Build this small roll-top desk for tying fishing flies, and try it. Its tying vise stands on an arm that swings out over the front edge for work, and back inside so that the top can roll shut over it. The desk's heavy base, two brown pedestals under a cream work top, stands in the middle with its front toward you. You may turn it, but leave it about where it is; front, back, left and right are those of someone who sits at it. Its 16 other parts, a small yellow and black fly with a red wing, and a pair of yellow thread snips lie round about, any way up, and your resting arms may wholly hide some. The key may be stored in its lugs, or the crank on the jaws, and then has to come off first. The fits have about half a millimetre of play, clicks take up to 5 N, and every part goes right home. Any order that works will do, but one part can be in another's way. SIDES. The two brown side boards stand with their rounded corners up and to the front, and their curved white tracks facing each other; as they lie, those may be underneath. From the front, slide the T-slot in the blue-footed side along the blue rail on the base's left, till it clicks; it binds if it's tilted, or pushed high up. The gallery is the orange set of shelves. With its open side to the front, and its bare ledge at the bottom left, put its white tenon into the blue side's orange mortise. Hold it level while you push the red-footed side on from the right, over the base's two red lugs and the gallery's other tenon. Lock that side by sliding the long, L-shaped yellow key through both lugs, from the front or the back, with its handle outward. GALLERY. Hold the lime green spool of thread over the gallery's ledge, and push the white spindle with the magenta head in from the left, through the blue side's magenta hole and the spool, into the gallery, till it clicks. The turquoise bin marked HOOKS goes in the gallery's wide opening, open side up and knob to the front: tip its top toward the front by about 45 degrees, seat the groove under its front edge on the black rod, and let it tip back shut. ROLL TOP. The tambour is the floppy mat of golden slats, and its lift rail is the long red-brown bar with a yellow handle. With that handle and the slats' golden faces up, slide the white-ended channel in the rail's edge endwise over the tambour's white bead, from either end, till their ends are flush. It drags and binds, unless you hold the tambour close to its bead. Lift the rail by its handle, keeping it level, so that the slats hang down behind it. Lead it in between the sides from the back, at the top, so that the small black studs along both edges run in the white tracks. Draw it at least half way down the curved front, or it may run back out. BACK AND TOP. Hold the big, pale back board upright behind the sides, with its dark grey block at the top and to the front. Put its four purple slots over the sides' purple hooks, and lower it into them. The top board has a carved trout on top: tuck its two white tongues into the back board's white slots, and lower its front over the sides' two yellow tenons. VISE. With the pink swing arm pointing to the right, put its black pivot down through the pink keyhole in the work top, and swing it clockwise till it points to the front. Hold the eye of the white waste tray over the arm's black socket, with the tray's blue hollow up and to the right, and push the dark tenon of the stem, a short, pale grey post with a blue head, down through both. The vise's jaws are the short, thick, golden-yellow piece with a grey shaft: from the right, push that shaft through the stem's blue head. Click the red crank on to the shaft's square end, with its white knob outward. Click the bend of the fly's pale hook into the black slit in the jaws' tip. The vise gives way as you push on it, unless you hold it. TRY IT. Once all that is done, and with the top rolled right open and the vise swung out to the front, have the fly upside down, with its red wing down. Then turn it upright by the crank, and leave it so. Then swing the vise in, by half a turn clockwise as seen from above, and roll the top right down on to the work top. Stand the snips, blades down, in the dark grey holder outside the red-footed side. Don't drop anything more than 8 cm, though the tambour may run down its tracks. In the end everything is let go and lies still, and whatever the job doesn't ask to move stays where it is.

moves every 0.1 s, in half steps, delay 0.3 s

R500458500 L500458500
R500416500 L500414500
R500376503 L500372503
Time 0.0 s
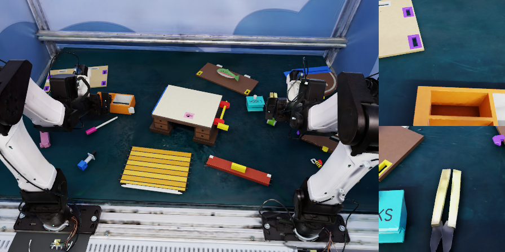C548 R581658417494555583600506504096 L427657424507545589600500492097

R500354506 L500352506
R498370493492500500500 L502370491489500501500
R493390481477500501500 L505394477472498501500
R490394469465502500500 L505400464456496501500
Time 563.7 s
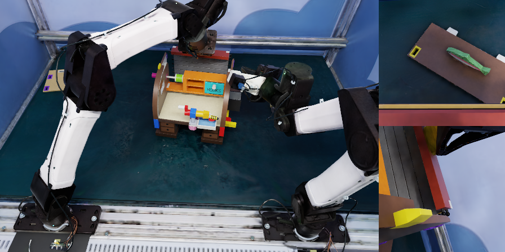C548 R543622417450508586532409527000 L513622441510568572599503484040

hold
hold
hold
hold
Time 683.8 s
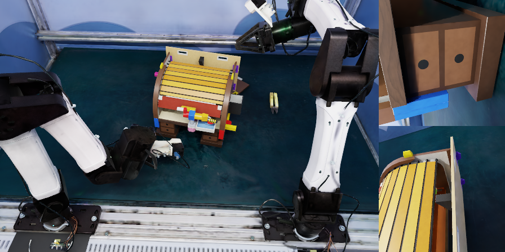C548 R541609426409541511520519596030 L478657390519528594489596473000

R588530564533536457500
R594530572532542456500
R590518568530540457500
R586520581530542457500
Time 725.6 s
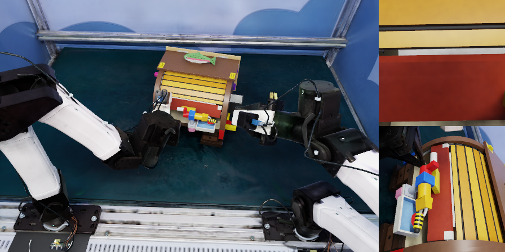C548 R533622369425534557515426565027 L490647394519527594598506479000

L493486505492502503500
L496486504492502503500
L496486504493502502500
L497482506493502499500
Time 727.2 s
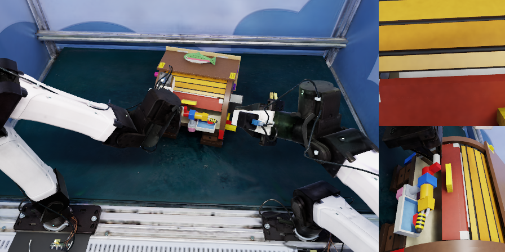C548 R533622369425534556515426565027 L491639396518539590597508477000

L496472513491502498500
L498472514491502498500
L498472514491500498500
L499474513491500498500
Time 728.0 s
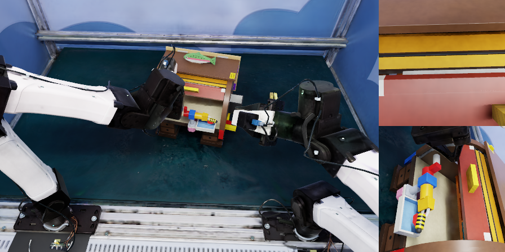C548 R533622369425534556515426565027 L493633400518544588597506477000

L504498517490500502500
L502500515490500502500
L501500514492502503500
L502500513493502502500
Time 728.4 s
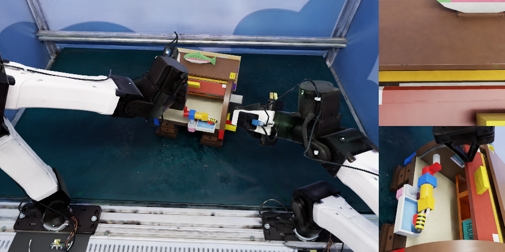C548 R533622369425534556515426565027 L495628403518545587597504478000

L501500511493502502500
L502500510
L499502507
L496506504
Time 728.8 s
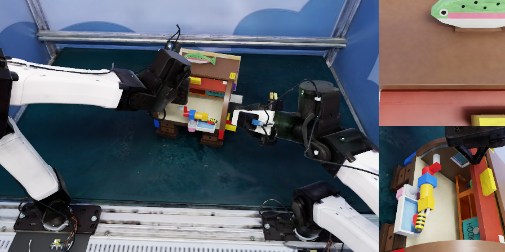C548 R533622369425534556515426565027 L496626405518546587597503478000

L493508505
L493508505
L493508505
L494508503
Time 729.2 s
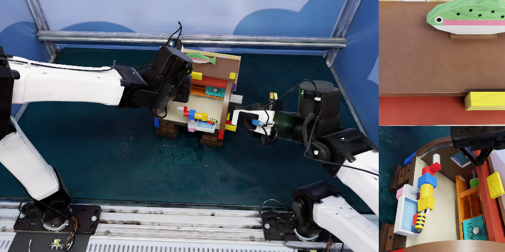C548 R533622369425534556515426565027 L497626406519547586597503477000

L496506502
hold
hold
hold
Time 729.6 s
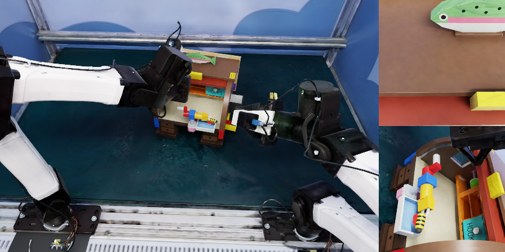C548 R533622369425534556515426565027 L496627406518548586597503477000

hold
L496486478501500499540
L491474454501500499540
L475442432503502500536
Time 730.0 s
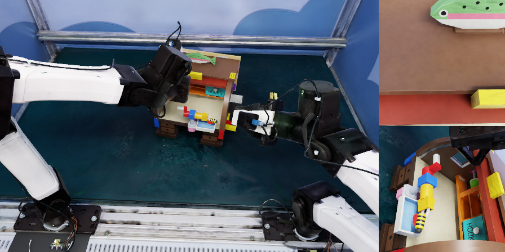C548 R533622369425534556515426565027 L496627406519549585597503477000

L460412418506504503511
L454410426512512511506
L456424436517520520500
L471462455520526532500
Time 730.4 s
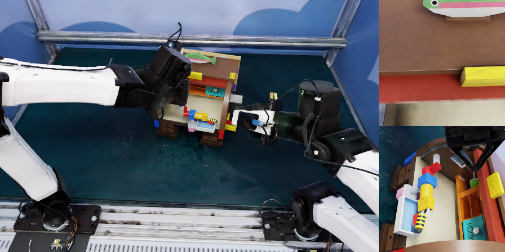C548 R533622369425534556515426565027 L496624400520550584597504474047

L484492467522532539500
L495520476525534541500
L503528481526536540500
L512520484529538534500
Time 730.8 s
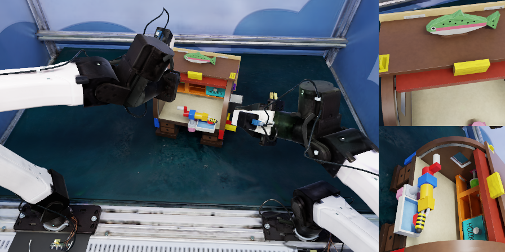C548 R533622369425534556515426565027 L492610391527544585593510465050

L519510488531540528500
L519506488534540525500
L519504488537540525500
L518502486538538524500
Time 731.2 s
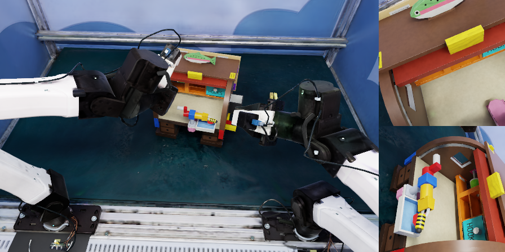C548 R533622369425534556515426565027 L491616390531543585581533453050

L516498485541538523500
L515494484542536522500
L510490482544536520500
L509486481544534520500
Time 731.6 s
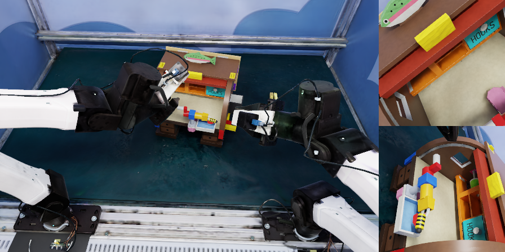C548 R533622369425534556515426565027 L494621388541538583565552444050

L505482480546532520500
L502480480546530520500
L499482477546530520500
L496482478549528520500
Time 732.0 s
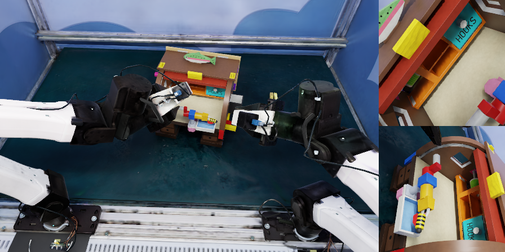C548 R533622369425534556515426565027 L495623386550531581546570445050

L495484476549528520500
L495486476551526519500
L495486476551524519500
L498492479552522517500
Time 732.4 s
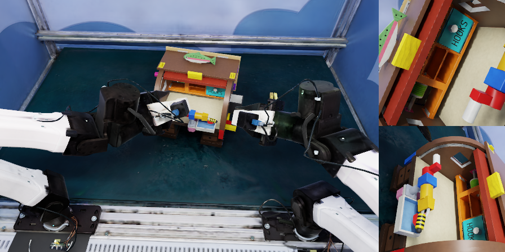C548 R533622369425534556515426565027 L495624382558522578526586457050

L499498483555522517500
L507508490550520513500
L512514495544516511500
L512500495534514504500
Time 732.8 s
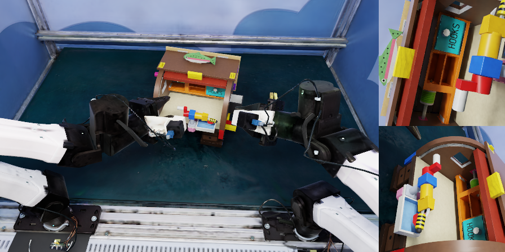C548 R533622369425534556515426565027 L494626380565514575510596474050

L511486497528510496500
L508480497525508490500
L506492497518506492500
L503498497514506494500
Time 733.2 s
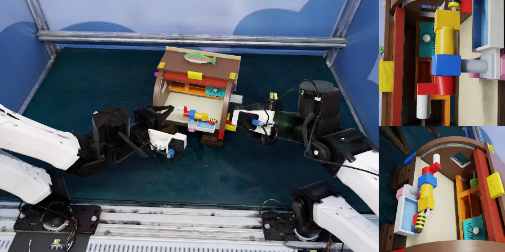C548 R533622369425534556515426565027 L496633380568511573498599486050

L501492499511504491500
L500492497509504490500
L501496496508504491500
L500496497508504491500
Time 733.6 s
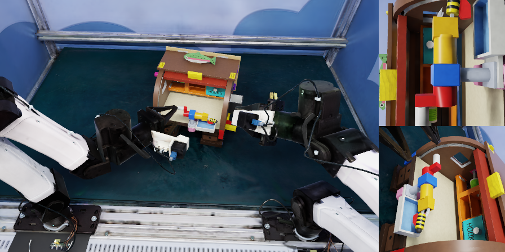C548 R533622369425534556515426565027 L498634381569507572498600493050

L498498496507504493500
L497494494505502494500
L495488490505502494500
L495488490505502494500
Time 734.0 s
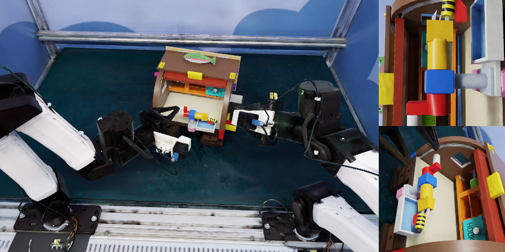C548 R533622369425534556515426565027 L499636382570505571498600494050

L495490490505502494500
L494490492503502494500
L494492492504502496500
L495494490
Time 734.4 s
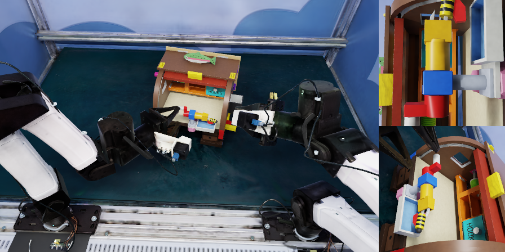C548 R533622369425534556515426565027 L500636382570504571499600495050

L497494492
L498494496
L499496499
hold
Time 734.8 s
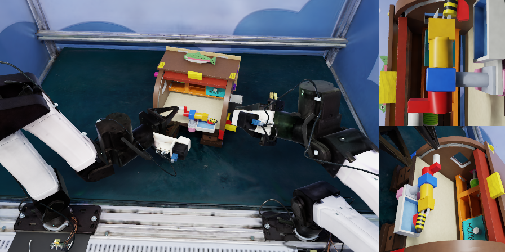C548 R533622369425534556515426565027 L499635382570502571500600497050

hold
hold
L512500505511502499500
L522500512520502499500
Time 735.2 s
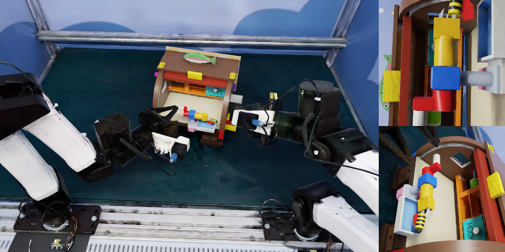C548 R533622369425534556515426565027 L498635382570501571501600497050

L525502514523502499500
L525486517520500496500
L524464519518500489500
L521466522512498489500
L518482522507498493500
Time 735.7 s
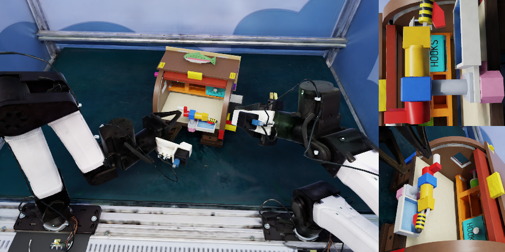C548 R533622369425534556515426565027 L501639382571501570497600502050

L515494522
L515496522
L514496518
L509498514
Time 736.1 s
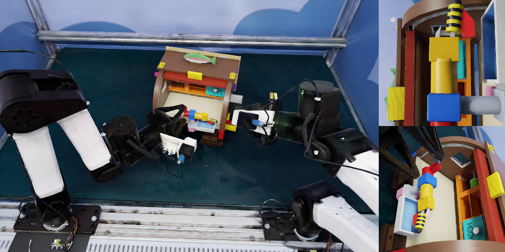C548 R533622369425534556515426565027 L504635384572494570501600508050

L506498511
L505500510
L505500510
L505500510
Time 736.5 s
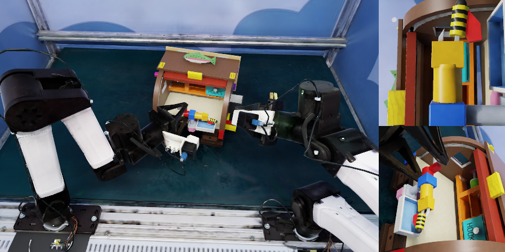C548 R533622369425534556515426565027 L505634385571493570502600508050

L503500508
L502498507
L500498503
hold
hold
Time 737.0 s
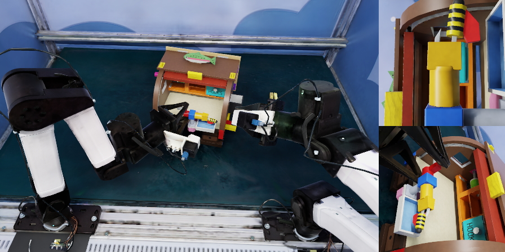C548 R533622369425534556515426565027 L505635386571493570501600508050

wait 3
L500496500
L500496500
hold
hold
L500496500501500499460
L500496500501500499460
L500496500501500499469
L500496500500500500471
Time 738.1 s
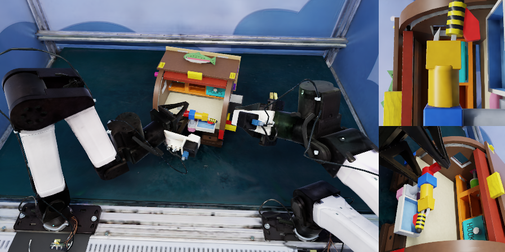C548 R533622369425534556515426565027 L505635387571493570501600508041

L500498500500500500471
L500498500500500500471
hold
hold
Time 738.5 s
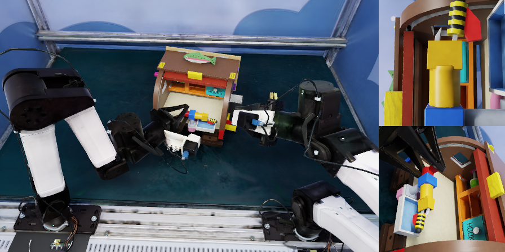C548 R533622369425534556515426565027 L505635387571493570502600508030

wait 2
L500508500496500504490
L500518500492500506490
L500520500490500508490
L500526500488500511490
L500532500484502512490
L500532500482502511490
L500534500479502511490
L500534500478500512490
L499536499478500512490
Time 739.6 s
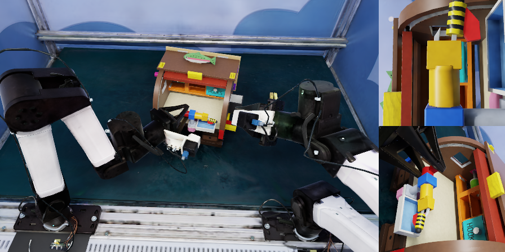C548 R533622369425534556515426565027 L505635387571495570500600506030

L499536499478500512490
L497536497478500512490
L497538497477500514490
L497538497477500514490
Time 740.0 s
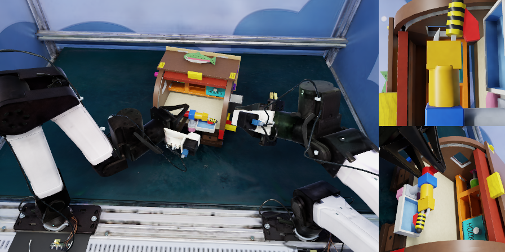C548 R533622369425534556515426565027 L506635387571499570499600502030

L497540497477500514490
L497540497477502514490
L496540496477502514490
L496542496475502515490
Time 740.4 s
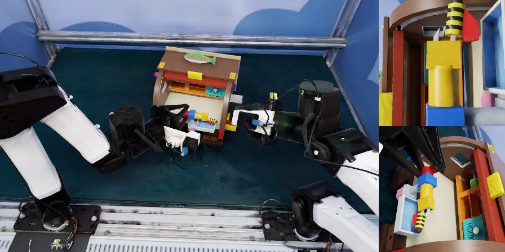C548 R533622369425534556515426565027 L506635387571504570498600497030

L494542495475500515490
L494544495475500515490
L494544495475500515490
L494544495474500517490
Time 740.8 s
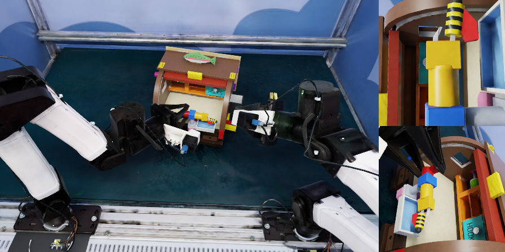C548 R533622369425534556515426565027 L506635387572509569496600492030

L493544493474502517490
L493546493472502516490
L491546492472502516490
L491544492472500516490
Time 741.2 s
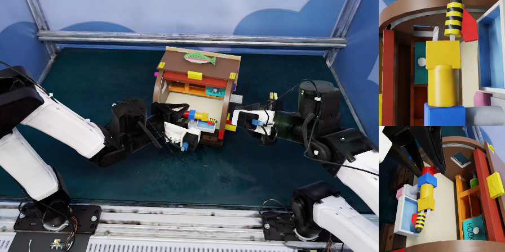C548 R533622369425534556515426565027 L506636387572514569495599486030

L492544490474500517490
L491544492474500517490
L490544491472502516490
L490544491472502516490
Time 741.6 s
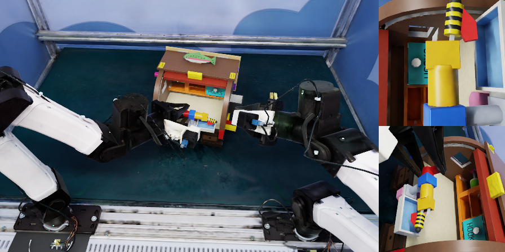C548 R533622369425534556515426565027 L506636387572520567493598479030

L489544488471502517490
L489544488471500517490
L489544488471500517490
L488542486471500517490
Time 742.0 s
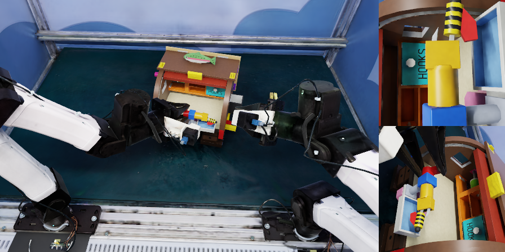C548 R533622369425534556515426565027 L506636387572525565491596473030

L488542486471502517490
L488542486470502516490
L487542485470502516490
L487542485470502516490
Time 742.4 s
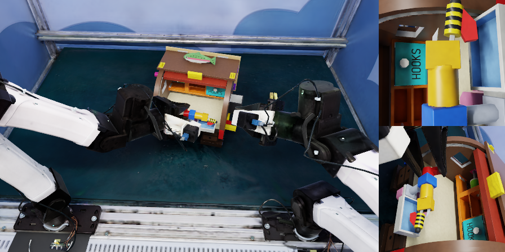C548 R533622369425534556515426565027 L506636387571531563489594467030

L485542484471502517490
L485540484471500517490
L485540484468500517490
L485540484468500517490
